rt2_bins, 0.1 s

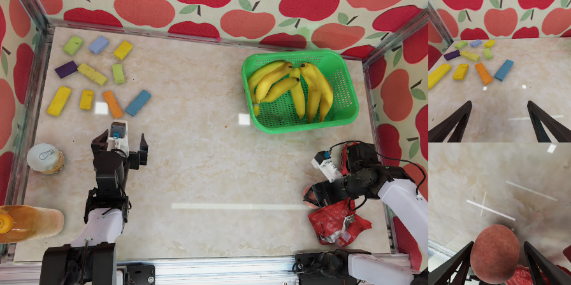R 205 -283 43, -7 22 -97, 26 -94 -23, 78. L 378 287 68, 88 -8 -46, -10 -99 -1, 89. Camera 149 194 849, 26 -19 -95, -5 -98 19

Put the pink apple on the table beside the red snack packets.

0 130 127 132 128 128 128 31 128 128 128 128 128 128 0
